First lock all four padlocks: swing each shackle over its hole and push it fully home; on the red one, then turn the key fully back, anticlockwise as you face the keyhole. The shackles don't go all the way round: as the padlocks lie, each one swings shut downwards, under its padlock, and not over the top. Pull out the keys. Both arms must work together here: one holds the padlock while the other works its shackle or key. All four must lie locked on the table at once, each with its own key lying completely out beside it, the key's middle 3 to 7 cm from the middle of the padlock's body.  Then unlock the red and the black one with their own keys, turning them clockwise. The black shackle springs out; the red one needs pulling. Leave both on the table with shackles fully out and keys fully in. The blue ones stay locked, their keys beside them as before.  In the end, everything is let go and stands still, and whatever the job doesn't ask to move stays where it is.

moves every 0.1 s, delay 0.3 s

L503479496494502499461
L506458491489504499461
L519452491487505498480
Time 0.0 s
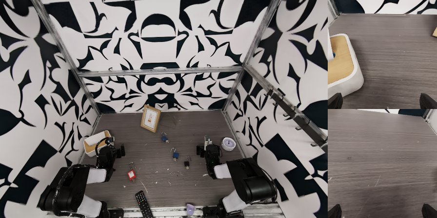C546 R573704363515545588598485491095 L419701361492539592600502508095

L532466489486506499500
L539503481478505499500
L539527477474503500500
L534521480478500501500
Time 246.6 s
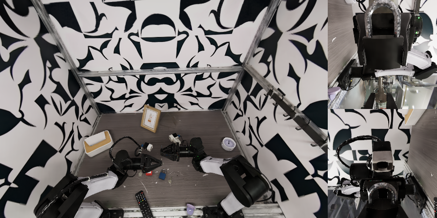C546 R494668333400501502501600500031 L493663317600498506498400499015

R500503500
R500503500
R500502500
R500502500
R500502500
R500502500
R500502500
R500502499 L501501501501499501500
R500502499500499499490 L503501502
R500502497 L503501503501498501500
R500501496500497499490 L502501504501497500500
R500500495501497500490 L501502505501496500500
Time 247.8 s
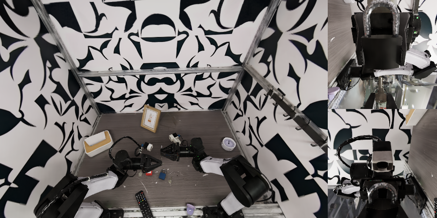C546 R494669332400501502501600500031 L493662317600498506498400500015

R500499494501496500490 L500503505501496501500
R500499494501496500490 L500503504501497501500
R500498494501496500490 L500503504501497500500
R500498494501496500490 L500502503
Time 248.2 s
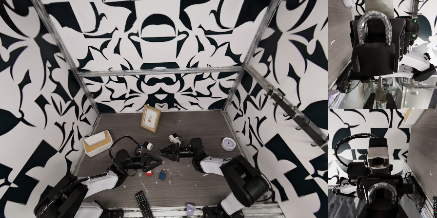C546 R494669332400502501502600500031 L493662318600498508498400499015

R500498495501497501490 L499502503
R500498495501496501490 L498502503501497500500
R500498494501496501490 L498502502
R500498494501496501490 L497502502
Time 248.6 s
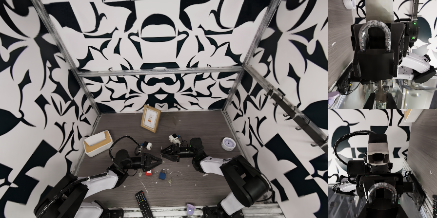C546 R494669331400502499502600500031 L493662319600498510498400499015

R500498494501496501490 L496502503501497500500
R500498494501496501490 L498502503501497500500
R500498494501496501490 L499502503501497500500
R500499494500496500490 L500503505501496501500
R500500495500497500490 L501503505501496501500
R500500495 L500503506501495501500
R500500496 L499503508501495501500
R500500497 L498503508500494501500
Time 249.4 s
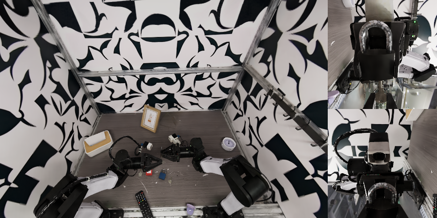C546 R494669331400501497501600501031 L493662318600498508498400499015

R500500497 L498503508500494501500
R500500498 L498503508500494501500
L498503509500494500500
L498503509501494500500
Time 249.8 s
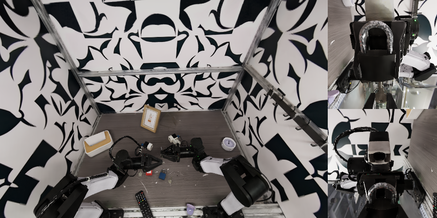C546 R494669330400501496501600501031 L493662318600498508498400499015

L498503509501494500500
L499503508501495500500
L499503508500495500500
L498503508500495500500
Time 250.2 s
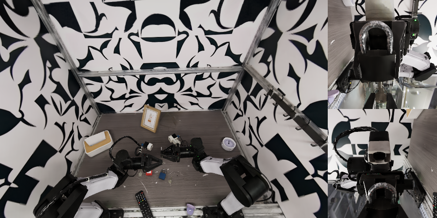C546 R494669330400501496501600501031 L493662318600498508498400499015

R500500498 L499503507499496500500
R500500497 L499502507499497501500
R500500497 L499502506499497501500
R500500496 L499502505
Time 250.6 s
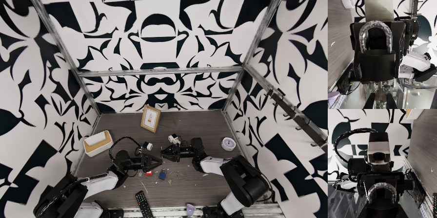C546 R494669330400501497501600501031 L493662318600498510498400497015

R500500496 L499502505
R500500496 L499502505
R500500496 L499502505
R500500496 L499502504
R500500496 L499502504
R500500496 L499502504
R500500496 L499502504
R500500496 L499502504
R500500496 L499502504
R500500499500499500490 L499502501498500501500
R499500502499501500490 L499502498498502501500
R499500503 L499502498498502501500
R499500506499504500490 L499502495498504501500
R499500509499506500490 L498502491497506501500
R499500509499506500490 L498502491497507501500
R499500508499505500490 L499502490498507501500
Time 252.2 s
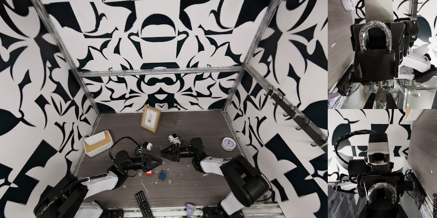C546 R494669331400501498501600500031 L493662318599498511498400497015

R499500507499504500490 L500502489498507501500
R500500506500504500490 L500502489498507501500
R500500507500504500490 L500502489498507501500
R500500506500504500490 L500502489498507501500
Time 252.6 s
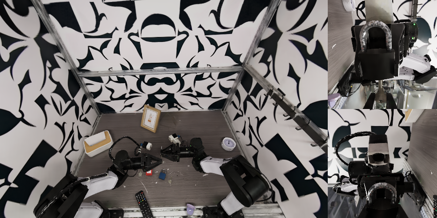C546 R494669331400501499501600500031 L493662319599498511498400497015

R500499506500503500490 L500501489498507501500
R500499506500503500490 L500501489498507500500
R500498506 L501500489499507500500
R501498506501503501490 L501499490499506500500
R501498507501503501490 L501499491499505500500
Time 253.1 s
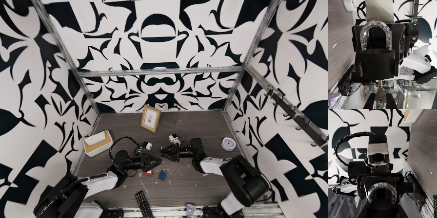C546 R494670331400502500502600499031 L492663319599498511499400498015

R501498507501503501490 L502499491500505500500
R501498506501503501490 L502497492500504499500
R500498505 L502497493501504499500
R500499504 L502497494501503499500
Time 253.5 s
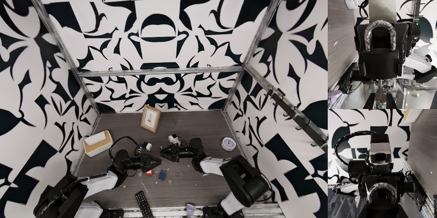C546 R494670331400502500502600499031 L492664319600499510499400500015

R500500504 L502497495
R500500503 L501497497
R500501502 L501497499
R500501501 L501497499
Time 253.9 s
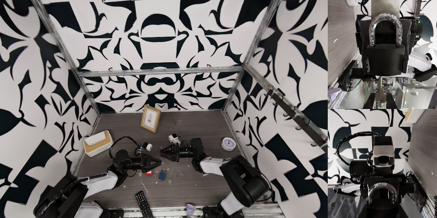C546 R494669331400501500501600499031 L492664318600500508499400501015

L500497499
hold
hold
hold
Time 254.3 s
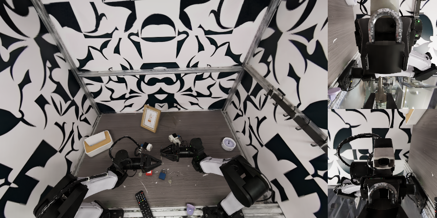C546 R494669332400501501501600500031 L492663318600499507499400500015

L501499501
R500501499501499499490 L503500501502499500500
R500501498 L503500502
R500501497501498499490 L502500504
R500501496 L501500506501497500500
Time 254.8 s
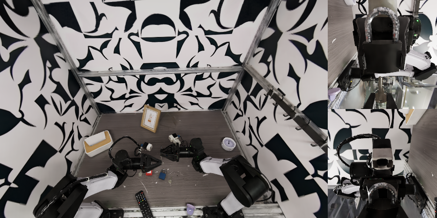C546 R494669332400501502501600500031 L492663317600499507499400500015

R500501496501497500490 L501500507502496500500
R500501495501496500490 L501500508502496500500
R500500494501496500490 L501500508502496500500
R500500494501496500490 L500501508501496500500
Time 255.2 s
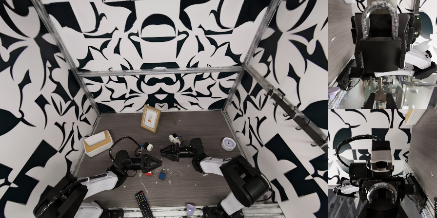C546 R494669332400501501501600500031 L493663317600498506498400499015

R500500495501496500490 L499501508501496500500
R500500495501497500490 L498501507501497500500
R500500496501497500490 L497502507501497500500
R500500496501497500490 L497502506501497501500
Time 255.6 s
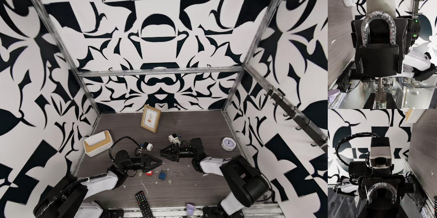C546 R494669331400501500501600500031 L493662318600498508498400499015

R500500496501497500490 L497503505
R500500497 L498503506500497501500
R500500498 L499503506500497501500
L500503506500497501500
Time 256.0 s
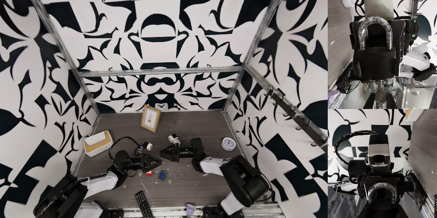C546 R494669330400501498501600500031 L493662318600498508498400498015

R500500499 L501503506500497501500
L501503507500496501500
R500500498500498500490 L500503508500496501500
L499503509500496501500
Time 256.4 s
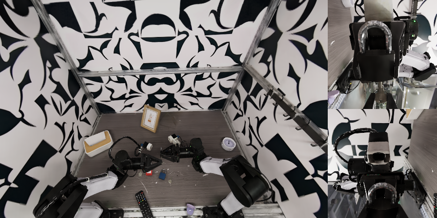C546 R494669330400501497501600500031 L493662318600497508498400498015

L499503509500496501500
L499503508500496501500
L500503507500496501500
L500503507500496501500
L500503507500497501500
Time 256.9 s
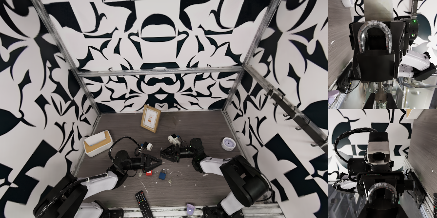C546 R494669330400501497501600501031 L493662317600497508498400498015

R500499498 L499502506
R500499498 L499502505
R500499498 L500502505
L500501505
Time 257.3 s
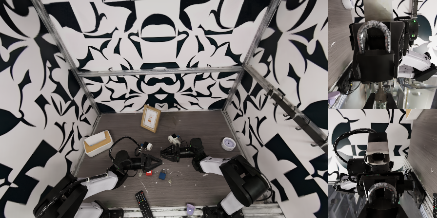C546 R494669330400501497501600501031 L493662318600498509498400497015

L499501504
R499500498 L499501503
R499500497 L499501503
R499500497 L499501503
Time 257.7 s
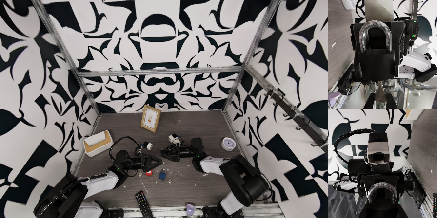C546 R495669331400501497501600501031 L493662318600498510498400497015

R499499497 L499501502
R499499498 L499501502
R499499498 L499501502
R499499498 L499501502
R499500498 L499501502
R499500498 L499501502
R499500498 L499501502
R499500498
R500501497
R499501500500501500490 L499501498499501500500
R499501503499503500490 L499501496498502500500
R499501506499505500490 L499501493498504500500
R500501508498506500490 L499501490498506500500
R500501508499506500490 L500501490498506500500
R501501507499505500490 L500501490498505500500
R502501508499505499490 L501500489499505500500
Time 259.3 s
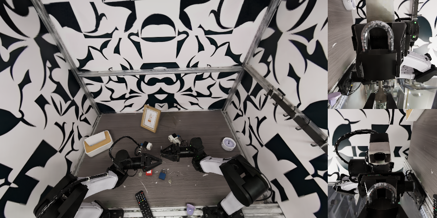C546 R494669331400501498501600500031 L493662319599498510498400497015

R504501513499508500490 L503499484499508500500
R505501514499508500490 L504499483499508500500
R505500514500508500490 L504499483499508499500
R504500514500508500490 L503499483499508499500
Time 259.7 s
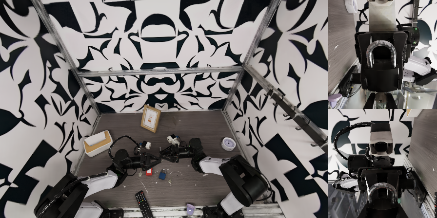C546 R493669329400501495501600500031 L492663321599499512499400499015

R503500512500507500490 L503499485500507500500
R503500511500507500490 L502499487500506500500
R503500509500505500490 L501499489501505500500
R502500506500504500490 L501499492501504499500
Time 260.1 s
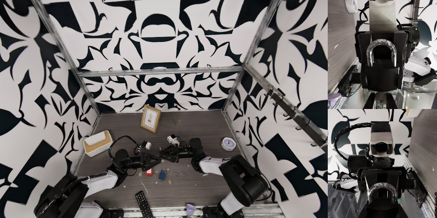C546 R493669330400501496501600499031 L492663320599499512499400500015

L500499495
L499499497
R500500498 L499498499
R500500497 L500498500
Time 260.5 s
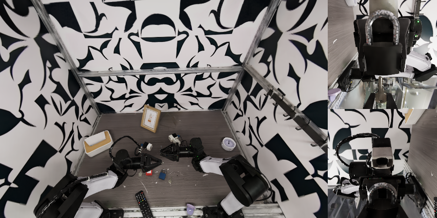C546 R494669333400501502501600499031 L492663318600499507499400501015

R500499497 L500498501
R500499498 L500498501
R499498498
R499498498
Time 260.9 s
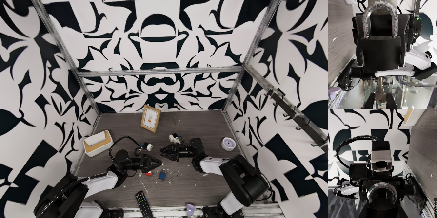C546 R494670333400501502501600499031 L492663317600499506499400500015

R499498498
hold
hold
hold
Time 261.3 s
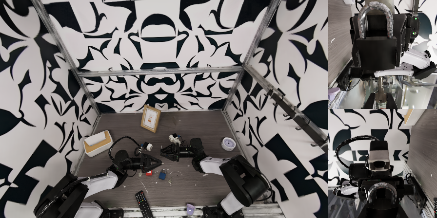C546 R494669332400501502501600499031 L492663317600498506498400499015

hold
R500500499497499500490 L500501501497499501500
R500500499494499500490 L500501501494499501500
R500500498494498500490 L500501503494498501500
R500500497496497500490 L500501504495498500500
R500500495497497500490 L500500505496497500500
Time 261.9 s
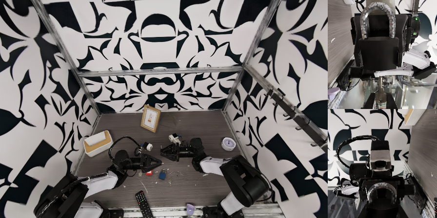C546 R494669332400501502501600498031 L492663317600498506498400500015

R500500495498496500490 L500500505497497500500
R500500495498496500490 L500500506498496500500
R500500494498496500490 L500500506498496500500
R499500495499497500490 L500500505499497500500
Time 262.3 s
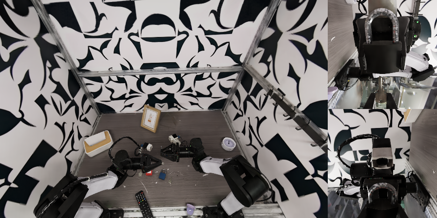C546 R494669332400501501501600494031 L492663318600498508498400504015

R499500496 L501500504
R500501496 L502500504499497500500
R500500496500497500490 L502500505
R501500497 L503500505
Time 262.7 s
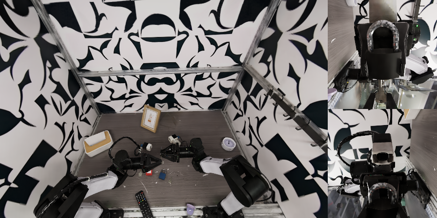C546 R494669331400501499501600493031 L492663319600498510498400506015

R500501496 L503500505
R500501496 L501500506
R500500496 L499500506
R500500496 L498500506
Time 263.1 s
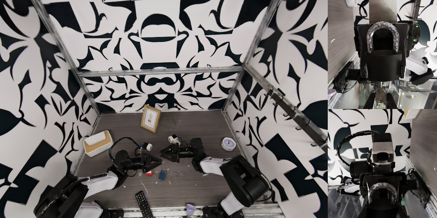C546 R494669330400501498501600493031 L493663319599498510498400506015

R500500496 L498501506500497501500
R500501496500497500490 L499501505
R501501496500497500490 L500500505
R500500496 L500501505
R500501497 L500501506
L500501505
L500501504
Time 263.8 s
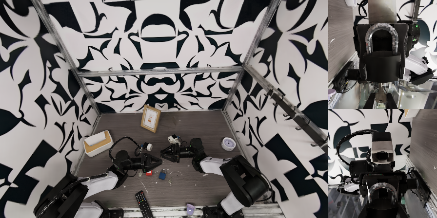C546 R494669330400501496501600493031 L493662319599498510498400506015

L500501504
L500501504
L500501503
R500500502
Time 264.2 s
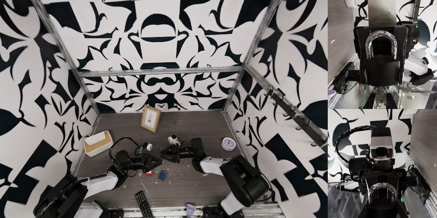C546 R494669329400501495501600493031 L493662319599499511498400505015

R499500502
R499500502
R499501502
R500501503
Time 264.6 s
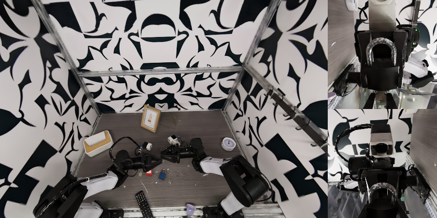C546 R494669329400501494501600493031 L493662320599499513498400505015

R500500503
R500500502
hold
hold
R500499500 L500500501
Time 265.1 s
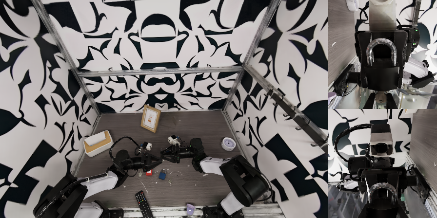C546 R494669329400501494501600493031 L493663320599499513498400506015

R500499499500499500490 L500500502500499499500
R500499497 L500500504500498499500
R500499496500497500490 L500500505500497500500
R500499495500497500490 L500500505500497500500
R501499495500496500490 L500501506500496500500
R501499494500496500490 L500501507500496500500
R501499492500495500490 L500501508500495500500
R501499491500494500490 L500501510500494500500
R501499490500493500490 L500501511500493500500
R501499490500493500490 L500501510500494500500
R501499490500493500490 L500501510500494500500
R501499490500494500490 L500501510500494500500
R501499490500494500490 L500501509500494500500
R501499491500494500490 L500501509500494500500
R501499493500495500490 L500501509500494500500
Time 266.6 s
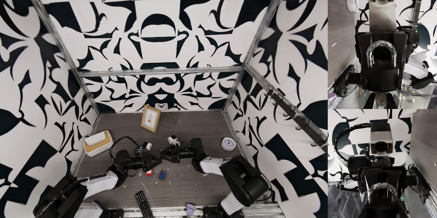C546 R494669328400501494502600493031 L493663320599499514499400506015

R500499494500496500490 L499501509500495500500
R500499495500497500490 L498501508500496500500
R500499495500497500490 L498501508500496500500
R500499495 L498500507500496500500
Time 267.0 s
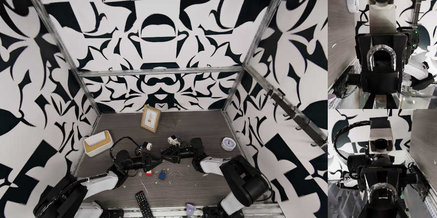C546 R495669328400501492502600493031 L493663321599499515499400506015

R500499495 L498500507500496500500
R500499495 L498501507500497500500
R500499495 L498501506500497500500
R500500495 L498501506500497500500
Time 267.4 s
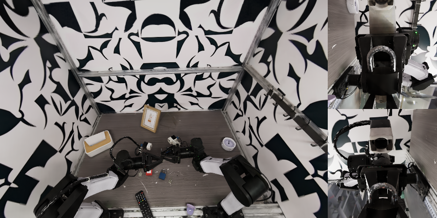C546 R495669328400501492502600493031 L493663321599499516498400505015

R500499495 L498501506499497500500
R500499495 L498501506499497500500
R500500495 L498501506499497500500
R500500495 L498501506499497500500
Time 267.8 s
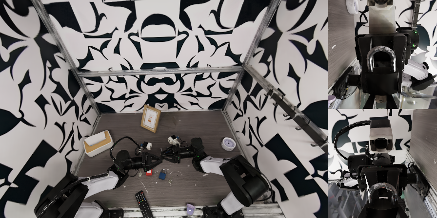C546 R495669328400501492502600493031 L494663321599499516498400505015

R500499495 L498501506499497500500
R499499495 L498501506499497500500
R499499495 L498501506499497500500
R499500495500497497490 L498501506499497504500
R499500495501497493490 L498501506498497507500
R500499495502497489490 L498500505498498512500
R500498494503497486490 L498498504499499514500
R500502494503497483490 L498502502497499518500
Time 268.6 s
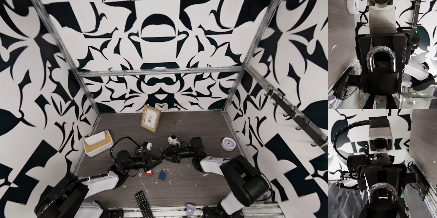C546 R495670328401504491504600491031 L494663321599501516500400507015

R500510493501497481490 L498509500495500520500
R501515492499498480490 L498514497494500521500
R501517490499499479490 L499515495494501520500
R501515488499499481490 L499514493495501518500
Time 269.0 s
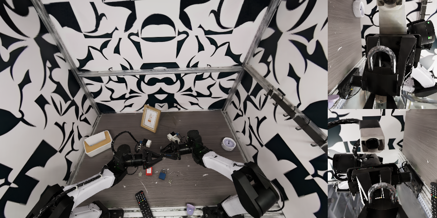C546 R495666330401513489514599497031 L494659323598510517510401504015

R501514488499499483490 L498512492495502515500
R501512488499498487490 L498511492496502511500
R501510489499498491490 L498509493497501507500
R501509490499498493490 L499508494498501504500
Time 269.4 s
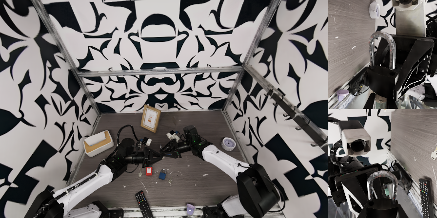C546 R495667331405528489528596498031 L495660324595527517526404508015

R500508492499499495490 L499507496498500503500
R500506493499499495490 L498505497
R500505494499499496490 L498504498
R500504495499499497490 L499503498
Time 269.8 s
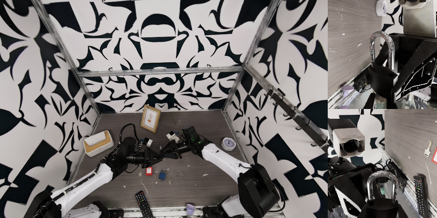C546 R495668329407534488534594499031 L495661322593533515532406509015

R501503495 L499502499
R501503495 L499502499
R500502496 L499502500
R500502496
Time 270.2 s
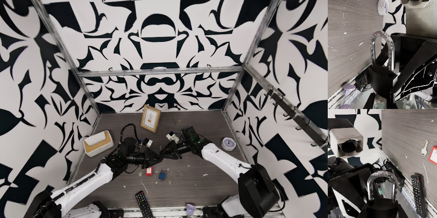C546 R495669329408536488536593499031 L495662322593534514533406509015

R500502496
R500502496
R500502496
R500502496
R500502496
R500502496
R500502496
R500502497
R500502497 L499501500499499500521
R501501497 L499501500499499500521
R500502496 L499499501500499500513
R500502496 L502494501502500498500
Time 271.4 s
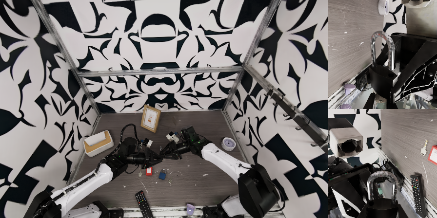C546 R495669329408537488537593500031 L495662322593534514533406510019

R500502496 L502494501503500498500
R501502496 L502494501503500497500
R500502496 L502494501502500497500
R500502496 L502494501502500497500
